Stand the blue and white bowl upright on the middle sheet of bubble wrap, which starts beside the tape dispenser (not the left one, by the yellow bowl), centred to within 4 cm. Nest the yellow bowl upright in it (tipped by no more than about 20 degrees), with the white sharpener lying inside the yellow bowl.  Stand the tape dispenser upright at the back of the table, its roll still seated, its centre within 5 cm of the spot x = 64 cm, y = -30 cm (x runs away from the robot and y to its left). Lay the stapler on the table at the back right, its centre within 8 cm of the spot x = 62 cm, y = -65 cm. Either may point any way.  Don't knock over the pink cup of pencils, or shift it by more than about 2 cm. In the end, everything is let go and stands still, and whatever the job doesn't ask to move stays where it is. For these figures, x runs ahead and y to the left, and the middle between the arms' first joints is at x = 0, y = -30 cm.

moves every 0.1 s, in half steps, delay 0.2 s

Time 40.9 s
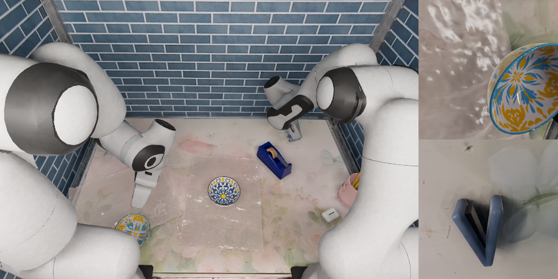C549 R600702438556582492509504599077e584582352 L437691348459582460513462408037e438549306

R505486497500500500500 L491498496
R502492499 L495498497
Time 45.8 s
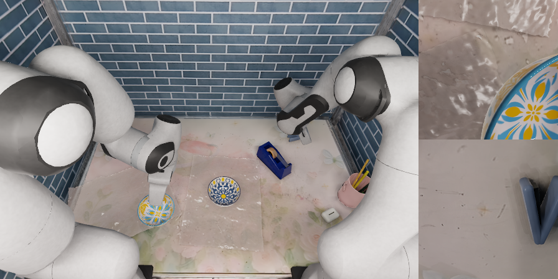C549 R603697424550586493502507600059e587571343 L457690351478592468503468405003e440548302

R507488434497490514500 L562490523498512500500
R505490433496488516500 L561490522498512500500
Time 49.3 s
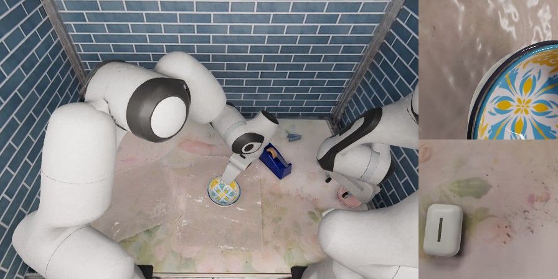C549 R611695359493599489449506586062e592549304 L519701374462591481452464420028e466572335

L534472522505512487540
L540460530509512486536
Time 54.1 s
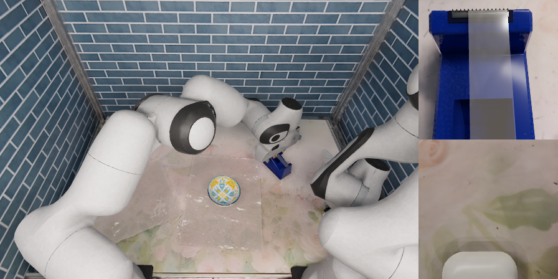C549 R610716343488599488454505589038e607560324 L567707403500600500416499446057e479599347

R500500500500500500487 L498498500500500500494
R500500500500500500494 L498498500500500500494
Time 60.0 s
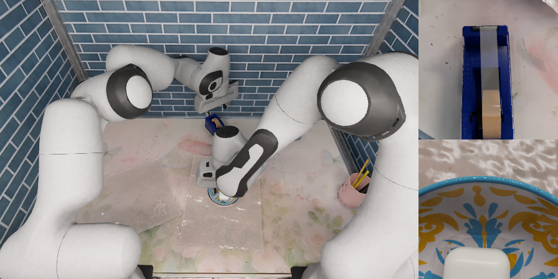C549 R512708362500599485400500498049e567564332 L508684451499600502415501448078e443591359

R498474508 L502506499e488510507
R499452512 L498496501
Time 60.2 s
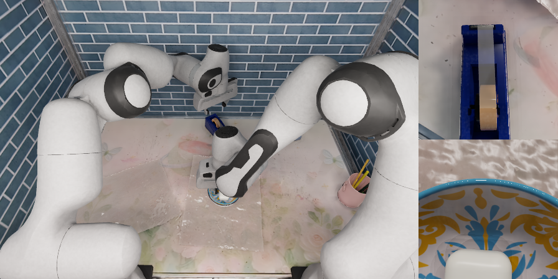C549 R512708362501599485400500498046e567564331 L507683451499600502415500448078e442590358

R501436521500500500532 L496498501
R501446523500500500532
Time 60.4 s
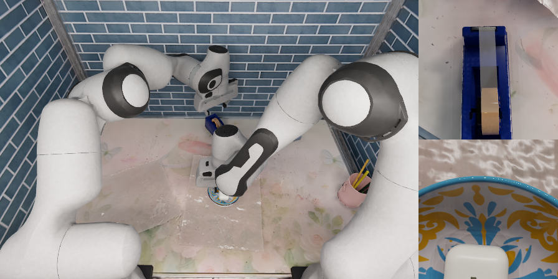C549 R512705363500599486400500498046e568563330 L508684451500600502415501448078e441591359

R499462520500500500518
R499476512
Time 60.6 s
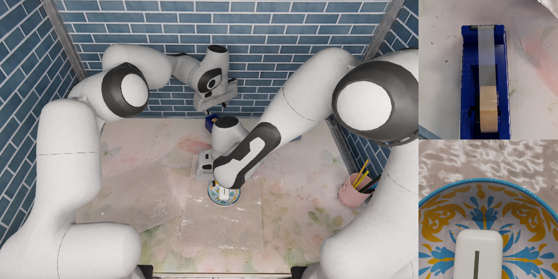C549 R512698366501599487400500498070e570559325 L507684451500600502415501448078e441591359

R499480512 Le486510507
R499484512 Le484512507
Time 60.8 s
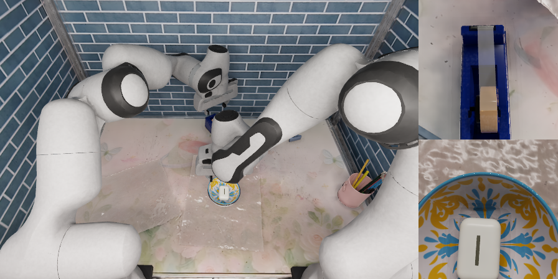C549 R512695368501599487400500498078e571558323 L507684451499600502415500448078e441591359

R499484514500500500500
R500486510
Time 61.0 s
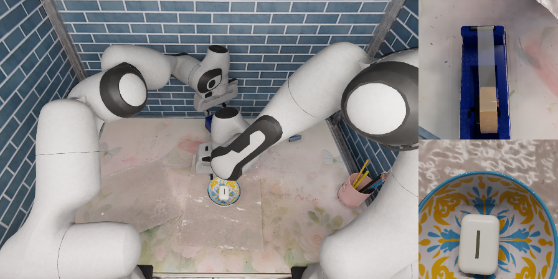C549 R512693370501599487400501498076e571557323 L507684451499600502415500448078e440592359

R500488508 L504498499
R500488508500500500500
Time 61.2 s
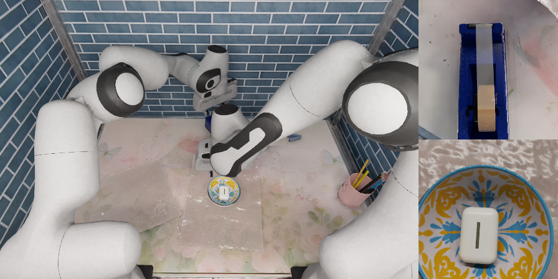C549 R512692371501599488400501498076e571557322 L507684451499600502415501448078e439592360

R500490510
R500488508
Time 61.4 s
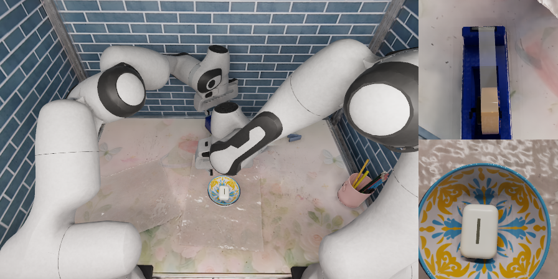C549 R512691372501599488400501498076e571557322 L508684451499600502415501448078e439592360

R499492504 Le491508504
Le491508504
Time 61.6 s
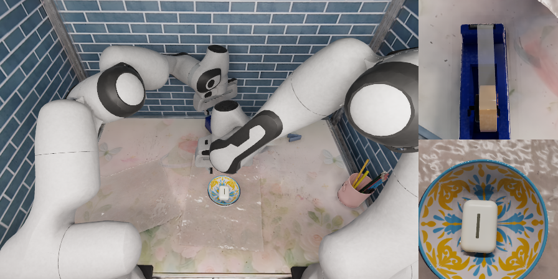C549 R512689373501599488400501498076e572557321 L507684451499600502415500448078e439592360

hold
hold
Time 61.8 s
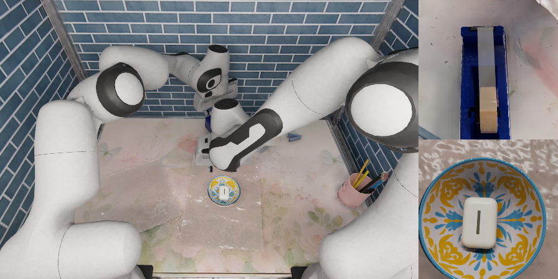C549 R512689374501599488400501498076e572557321 L507684451499600502415500448078e439593360

hold
hold
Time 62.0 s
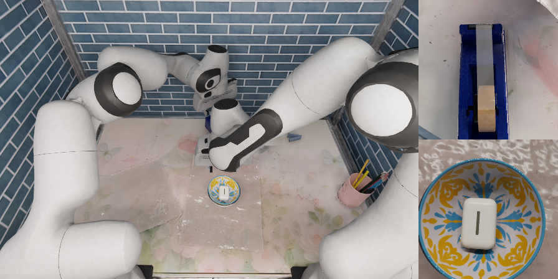C549 R512689374501599488400501498076e572557321 L507684451499600502415500447078e438593360

hold
hold
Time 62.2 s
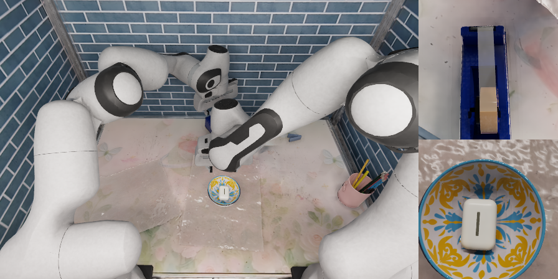C549 R512689374501599488400501498076e572557321 L507684451499600502415501448078e438593360

hold
hold
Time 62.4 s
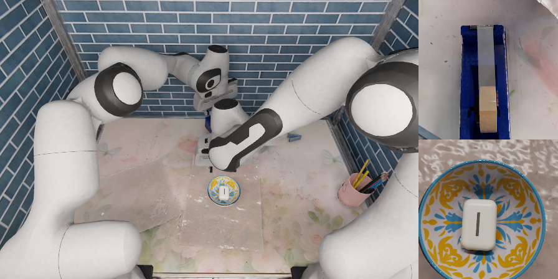C549 R512689374501599488400501498076e572556321 L507684451499600502415501448078e438593360

hold
hold
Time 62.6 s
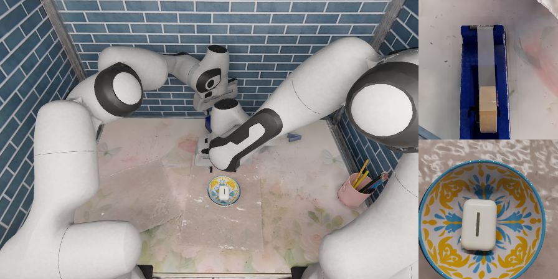C549 R512689374501599488400501498076e572556321 L507684451499600502415501448078e438593360

hold
hold
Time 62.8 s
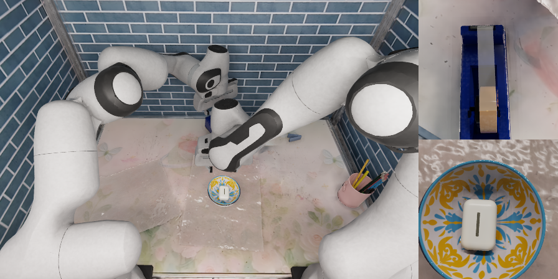C549 R512689374501599488400501498076e572556321 L507684451499600502415500448078e438593360

hold
hold
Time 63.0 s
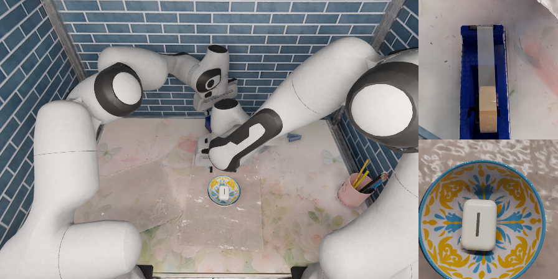C549 R512689374501599488400501498076e572556321 L507684451499600502415500448078e438593360

hold
hold
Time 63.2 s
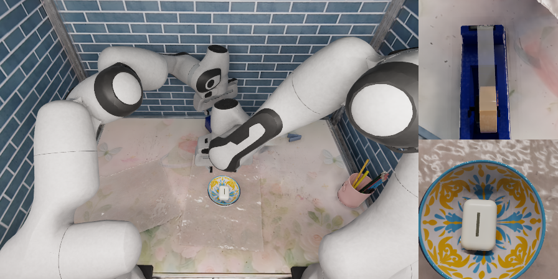C549 R512689374501599488400501498076e572556321 L507684451499600502415500448078e438593360

hold
hold
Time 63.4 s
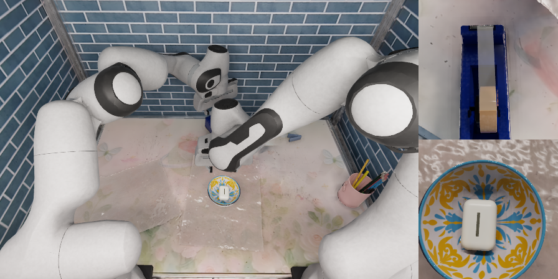C549 R512689374501599488400501498076e572556321 L507684451499600502415500448078e438593360

done
